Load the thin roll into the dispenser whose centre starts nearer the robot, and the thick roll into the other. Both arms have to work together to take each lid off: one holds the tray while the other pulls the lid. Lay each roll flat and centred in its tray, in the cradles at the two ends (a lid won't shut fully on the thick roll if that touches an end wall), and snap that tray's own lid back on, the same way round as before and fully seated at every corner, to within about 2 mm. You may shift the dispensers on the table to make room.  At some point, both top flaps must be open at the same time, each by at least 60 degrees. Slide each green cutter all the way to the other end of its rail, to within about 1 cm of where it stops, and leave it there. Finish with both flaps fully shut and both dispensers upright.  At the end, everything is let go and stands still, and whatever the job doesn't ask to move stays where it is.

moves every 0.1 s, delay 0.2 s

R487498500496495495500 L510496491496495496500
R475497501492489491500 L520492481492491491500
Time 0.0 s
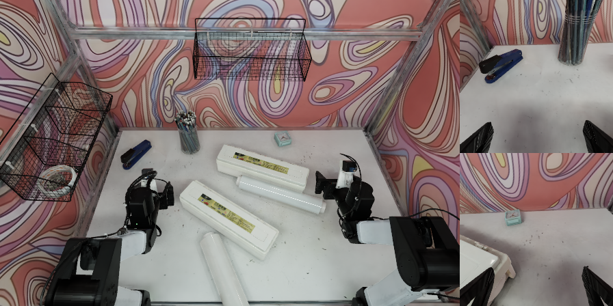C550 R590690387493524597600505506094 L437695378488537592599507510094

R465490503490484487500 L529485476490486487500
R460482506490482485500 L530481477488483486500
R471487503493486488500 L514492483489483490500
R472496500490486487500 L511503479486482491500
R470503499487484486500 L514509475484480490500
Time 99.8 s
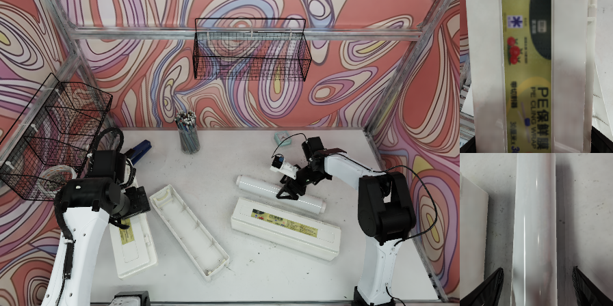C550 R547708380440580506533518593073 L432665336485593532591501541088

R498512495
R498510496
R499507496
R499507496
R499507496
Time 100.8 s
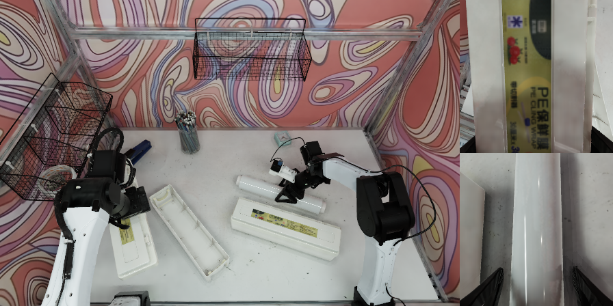C550 R546712379440580506534518592073 L432665336485593532591501541088

hold
hold
hold
R501500500500500499468
R501500500500500500468
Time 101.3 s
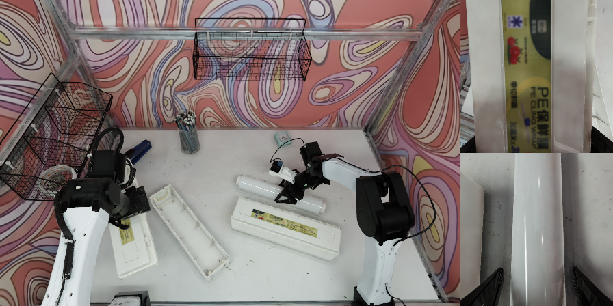C550 R546712379440580506534519592073 L432665336485593532591501541088

R501500500500500500483
R500500500500500500488
R500500500500500500488
R500500500500500500488
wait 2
R502489499
R503478498
R504466500
R504456502
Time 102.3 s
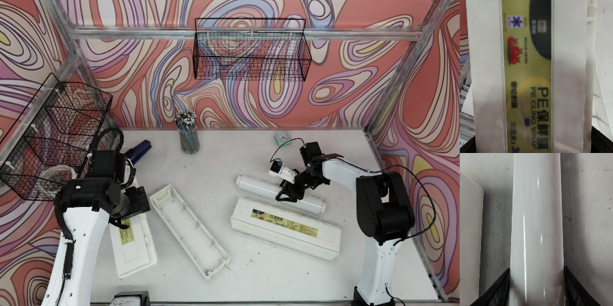C550 R546712379441580506534519592054 L432665336485593532591501541088

R496443507504502501490
R486432512507504502490
R471421514510508503490
R472430511510507504490
R464426509511509505490
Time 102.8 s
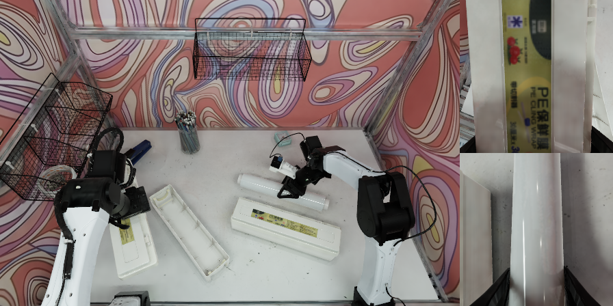C550 R547708378444583502537522590054 L432665336485593532591501541088

R459429504511512505490
R451427503512515504490
R460435504512512506490
R462438505513511507490
R465443506514512507490
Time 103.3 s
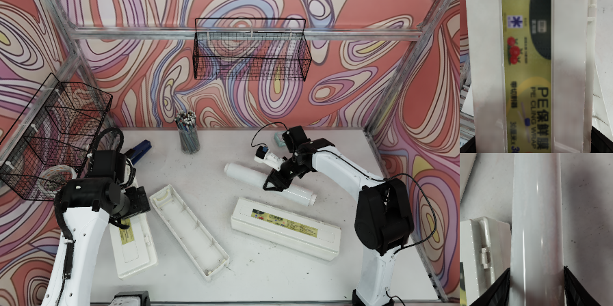C550 R531693377449585511547517587054 L432665336485593532591501541088

R464444506515513506490
R456443501516512507490
R451441497517510509490
R452441498517511510490
R467443507516510511490
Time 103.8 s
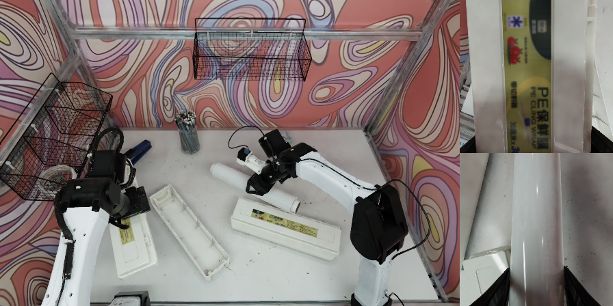C550 R518690372454587517556513582054 L432665336485593532591501541088

R467445508516510512490
R463446505516510512490
R457447501517510511490
R461448502516507512490
R459451501515507512490
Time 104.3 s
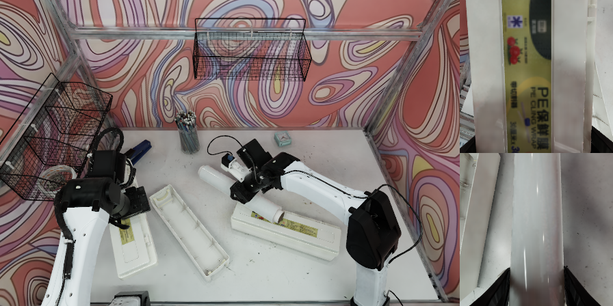C550 R506689366459588524562508578054 L432665336485593532591501541088

R460457502514509512490
R457460500513510511490
R462464504512509511490
R458469500511508511490
R458471499511509511490
